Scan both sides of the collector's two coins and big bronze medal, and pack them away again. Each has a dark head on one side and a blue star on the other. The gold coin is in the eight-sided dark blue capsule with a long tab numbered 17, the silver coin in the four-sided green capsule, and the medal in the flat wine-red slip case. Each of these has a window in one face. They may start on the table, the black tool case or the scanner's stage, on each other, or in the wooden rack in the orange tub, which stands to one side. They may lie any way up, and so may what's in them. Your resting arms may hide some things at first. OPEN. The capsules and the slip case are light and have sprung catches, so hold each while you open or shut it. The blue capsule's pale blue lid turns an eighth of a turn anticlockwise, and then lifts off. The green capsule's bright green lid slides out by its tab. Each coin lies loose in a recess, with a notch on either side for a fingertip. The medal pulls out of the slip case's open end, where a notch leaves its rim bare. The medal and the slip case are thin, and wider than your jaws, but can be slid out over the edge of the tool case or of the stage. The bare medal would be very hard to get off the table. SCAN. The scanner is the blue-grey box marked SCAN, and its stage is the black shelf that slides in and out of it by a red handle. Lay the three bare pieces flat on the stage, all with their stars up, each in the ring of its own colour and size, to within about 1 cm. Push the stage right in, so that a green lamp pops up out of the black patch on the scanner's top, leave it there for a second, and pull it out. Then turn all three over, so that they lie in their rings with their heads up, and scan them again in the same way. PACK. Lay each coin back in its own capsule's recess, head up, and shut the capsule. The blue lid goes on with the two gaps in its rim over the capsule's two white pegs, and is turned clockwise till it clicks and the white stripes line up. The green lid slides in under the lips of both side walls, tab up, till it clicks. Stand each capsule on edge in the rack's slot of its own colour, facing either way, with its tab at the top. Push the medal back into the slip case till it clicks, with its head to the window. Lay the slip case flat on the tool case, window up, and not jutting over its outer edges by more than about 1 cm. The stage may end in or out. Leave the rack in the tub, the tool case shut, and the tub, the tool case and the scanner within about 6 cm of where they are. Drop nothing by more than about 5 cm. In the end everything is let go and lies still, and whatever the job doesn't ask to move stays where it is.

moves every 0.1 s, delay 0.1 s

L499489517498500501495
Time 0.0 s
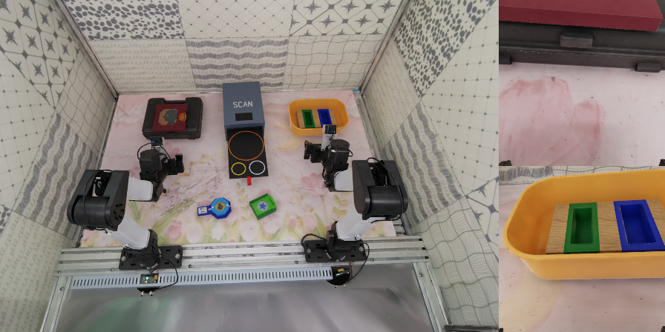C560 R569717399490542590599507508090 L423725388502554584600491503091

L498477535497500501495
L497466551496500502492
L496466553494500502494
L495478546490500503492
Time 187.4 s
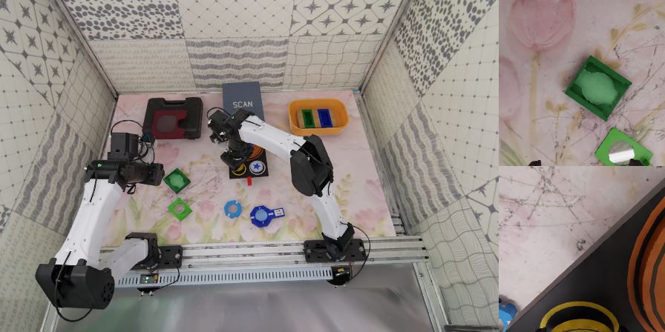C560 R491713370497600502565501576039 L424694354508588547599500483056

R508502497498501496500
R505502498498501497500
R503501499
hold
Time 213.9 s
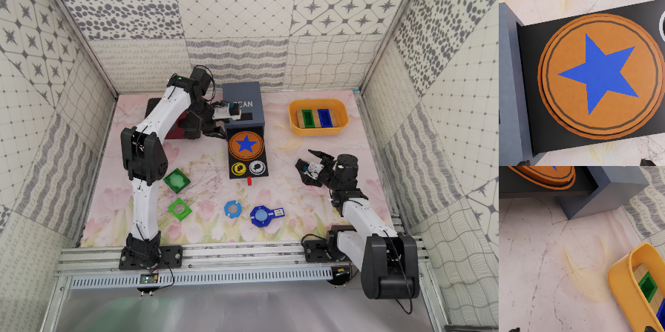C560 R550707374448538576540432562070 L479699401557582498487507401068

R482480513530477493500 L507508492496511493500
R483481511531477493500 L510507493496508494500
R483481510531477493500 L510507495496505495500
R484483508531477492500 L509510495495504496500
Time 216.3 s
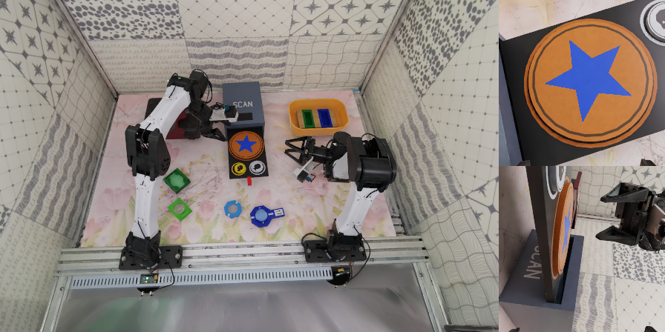C560 R535706386405506529490401489070 L481701399562578490478505403068

R498501499
hold
hold
hold
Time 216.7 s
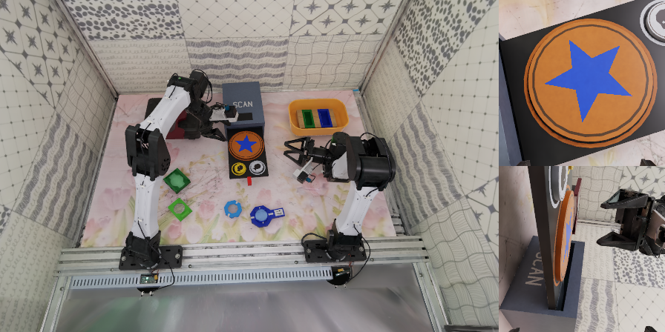C560 R534707386404506528491401489070 L481701399562578490478505403068

hold
hold
hold
hold
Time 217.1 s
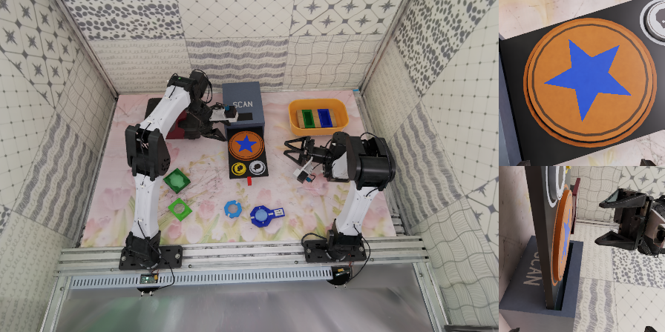C560 R534706386404505528491401489070 L481701399562578490478505403068

hold
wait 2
L504508495499496501500
L507514491498491501500
L509519489497487502500
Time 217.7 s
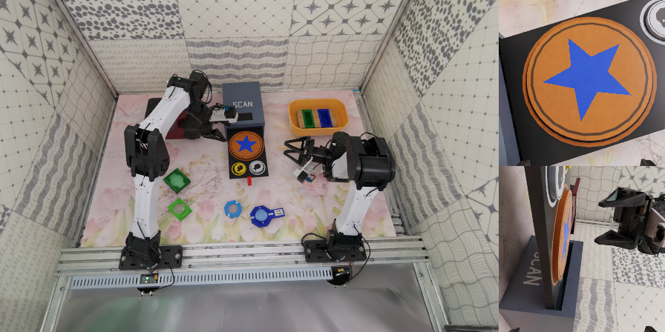C560 R534706386404505528491401489070 L481704395560579490482501402069

L512517494499485501500
L511510503501488500500
L509510507502491499500
L507510510502493499500
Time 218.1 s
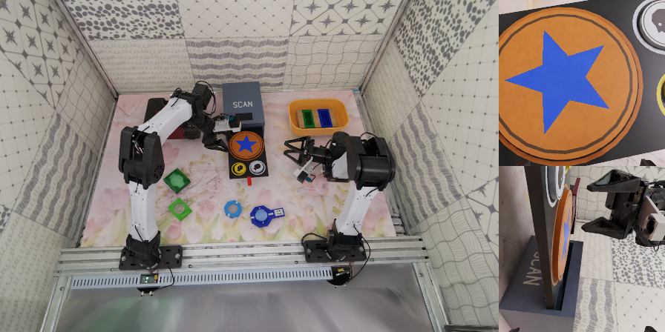C560 R534706386404505528491401489070 L483708392560580494491499400069

L505510506501495499500
L505509504501497499500
L506508504
L505507504
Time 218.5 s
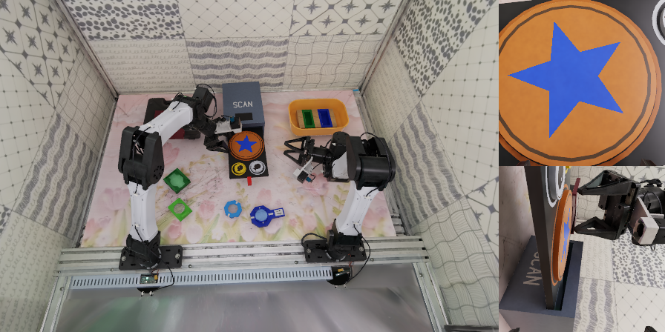C560 R534706386404505528491401489070 L483712393560580496495499400069

L505507503
L505509503
L505510502
L505509502
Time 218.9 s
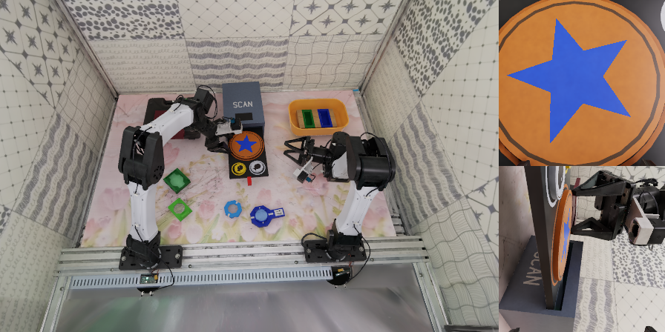C560 R534706386404505528491401489070 L484714394561579497495500400069

L504508502
L503506501
L502506501
L502506500
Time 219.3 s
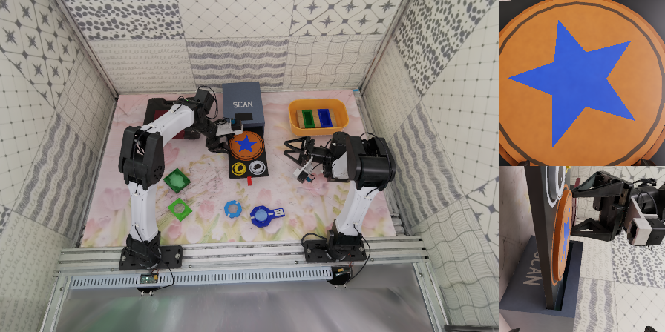C560 R534706386404505528491401489070 L484714394561579498495501400069

L502506500
L502506500
L501506500
L500506500
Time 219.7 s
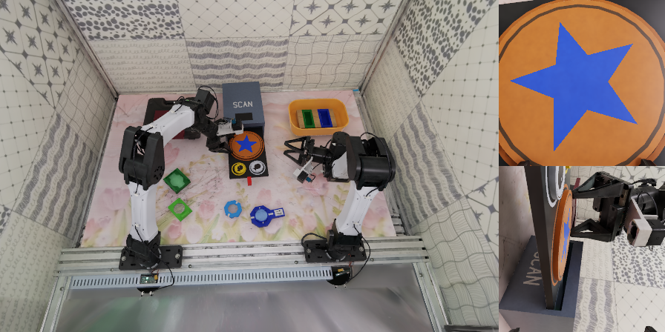C560 R534706386404505528491401489070 L485714394561579498495501400069

L500506499
L500505499
L500505499
L500505499
L500505499
L505505498
L510504498
L515504497
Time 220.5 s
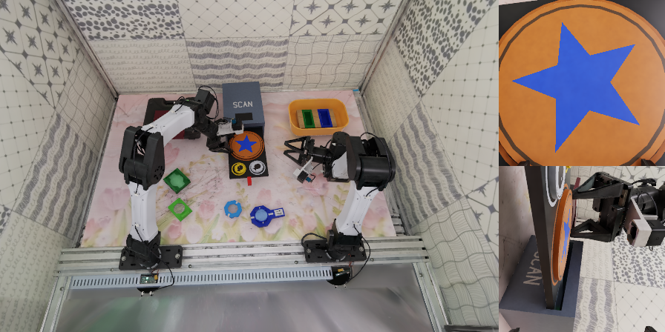C560 R534706386404505528491401489070 L485714395562579499496502400069

L519504497
L520504496
L519505497
L513505497
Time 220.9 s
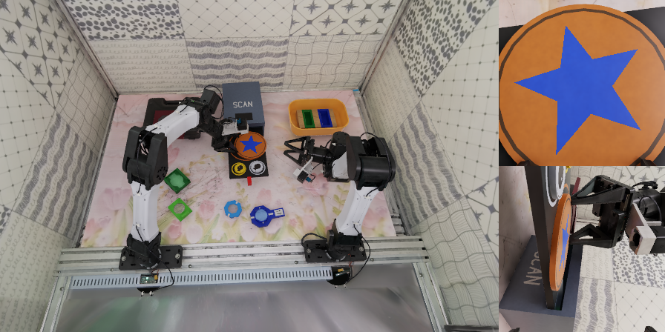C560 R534706386404505528491401489070 L491714394563578499495502400069

L511505498
L510505498
L511505498
L510505497
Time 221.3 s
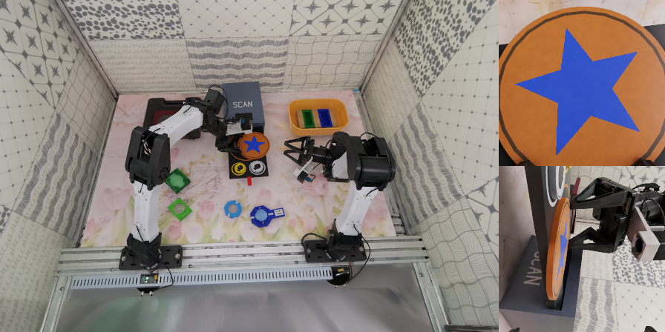C560 R534706386404505528491401489070 L494714394563578499496502400069

L510504497
L510502497
L508502497
L505503497
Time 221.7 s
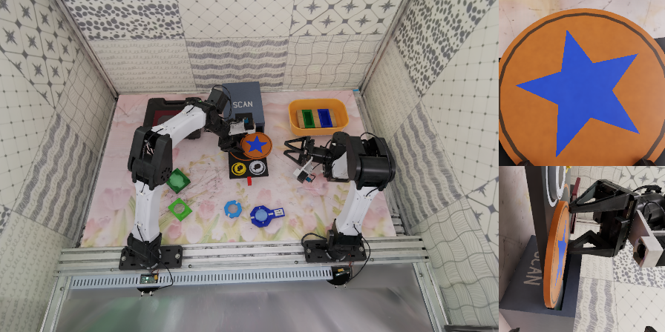C560 R534706386404505528491401489070 L496713394562578498496501400069

L502503497
L502503498
L502503498
L502503498
L502503498
L501503498
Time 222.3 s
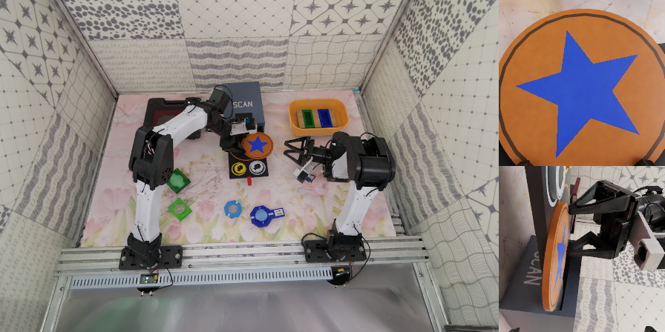C560 R534706386404505528491401489070 L497713394562578499496502400069

L500503498
L500503498
L500503498
R497506503497501501500 L495489500
R494511506495502502500 L490475501
R494510506495502502500 L489473501
